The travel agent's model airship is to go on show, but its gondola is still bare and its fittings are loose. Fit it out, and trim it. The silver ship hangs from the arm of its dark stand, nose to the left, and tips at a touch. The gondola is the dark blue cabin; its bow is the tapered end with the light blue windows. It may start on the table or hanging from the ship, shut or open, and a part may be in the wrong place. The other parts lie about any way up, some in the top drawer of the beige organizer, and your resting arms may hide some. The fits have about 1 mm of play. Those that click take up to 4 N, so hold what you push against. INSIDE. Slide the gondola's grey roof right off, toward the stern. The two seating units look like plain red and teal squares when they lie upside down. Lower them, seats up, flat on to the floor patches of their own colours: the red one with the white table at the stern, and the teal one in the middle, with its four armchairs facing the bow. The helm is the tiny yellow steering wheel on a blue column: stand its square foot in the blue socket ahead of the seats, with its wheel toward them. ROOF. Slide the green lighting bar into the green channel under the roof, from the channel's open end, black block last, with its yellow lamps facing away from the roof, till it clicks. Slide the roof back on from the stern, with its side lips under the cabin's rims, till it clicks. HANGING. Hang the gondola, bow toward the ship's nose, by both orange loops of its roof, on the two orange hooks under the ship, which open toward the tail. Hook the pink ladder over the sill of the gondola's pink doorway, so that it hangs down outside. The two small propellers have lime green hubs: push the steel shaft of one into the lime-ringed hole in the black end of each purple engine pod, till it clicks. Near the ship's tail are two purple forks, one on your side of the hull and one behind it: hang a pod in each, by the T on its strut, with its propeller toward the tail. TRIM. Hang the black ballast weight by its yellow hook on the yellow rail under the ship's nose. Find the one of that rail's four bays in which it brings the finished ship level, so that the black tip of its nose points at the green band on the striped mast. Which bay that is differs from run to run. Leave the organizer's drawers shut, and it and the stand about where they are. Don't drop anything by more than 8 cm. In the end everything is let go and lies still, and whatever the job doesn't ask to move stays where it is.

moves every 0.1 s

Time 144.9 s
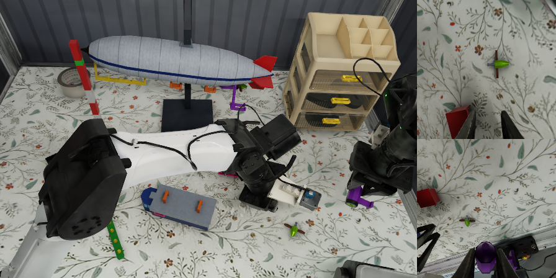C551 R582640331493600506591509459021 L547663331549587493451521416027

R517498493505487491490 L502513489484499503500
R516498495505489492490 L503512491486499503500
R517497494506490492490 L505512492487499502500
R516496495506490492490 L503514492487499503500
R515497495506490492490 L502515492487500503500
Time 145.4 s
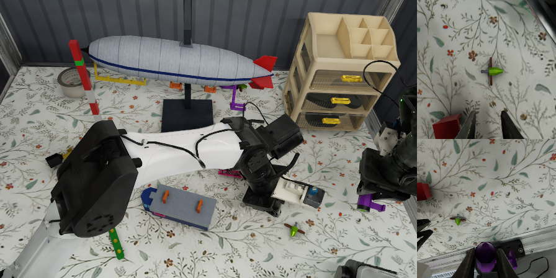C551 R585639329497599510595506469021 L549664328548586484452510413027

R514497496506491492490 L504514493488500503500
R514498497505492492490 L503513494489500502500
R512498499504494493490 L501511494491500502500
R510499501504495494490 L499510495493500502500
R508499502503497495490 L499509496494500502500
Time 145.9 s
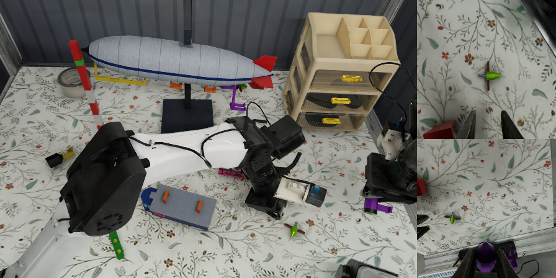C551 R587638327499599513597505475021 L550665327548585479453504412027

R507499502503498495490 L500509497495501502500
R507499502503498495490 L500509498495501501500
R507499502503498495490 L499508498496501501500
R506499502503499496490 L497506498497500501500
R505499501502500497490 L499503498
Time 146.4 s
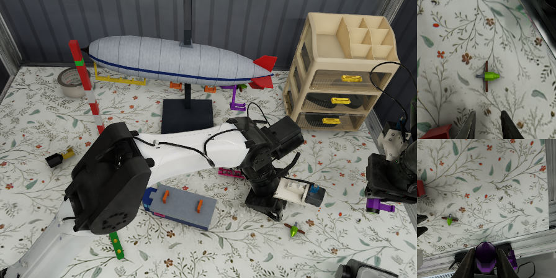C551 R589638328502599515597502477021 L550667327547585475453500412027

R503500501 L500501498
L499502499
hold
L499502499
L499502499
L499502499
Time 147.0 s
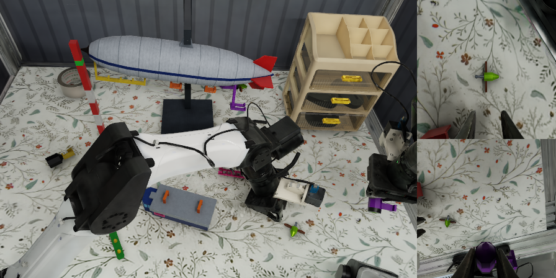C551 R589638328503599516597501476021 L550667327547585475453500412027

hold
hold
hold
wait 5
L504504500
L507508499
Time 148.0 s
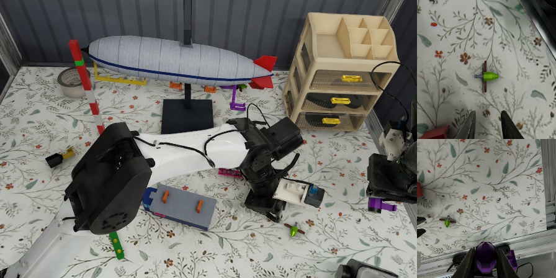C551 R589638328503599516597501476021 L550667327547585475453500412027

L508512499
L506511501
L507509500
L508507500
L509507500
